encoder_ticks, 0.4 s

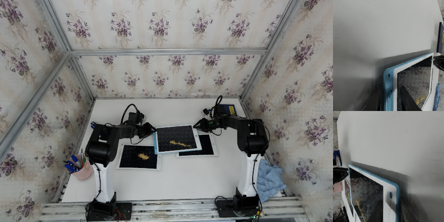R joints 1 127 80 -21 -46 13, 459 -166 21, 26 73 -64, 10 -68 -73, 23. L joints -12 119 65 2 35 -37, 435 109 21, 37 -67 -64, 4 -68 74, 23. Camera -129 56 882, 65 -3 -76, -3 -100 2
2064,3492,2960,1814,1526,2194,23,1908,3400,2782,2073,2450,1631,23

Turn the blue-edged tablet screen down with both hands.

2056,3448,2922,1833,1417,2112,23,1914,3353,2727,2162,2545,1686,23
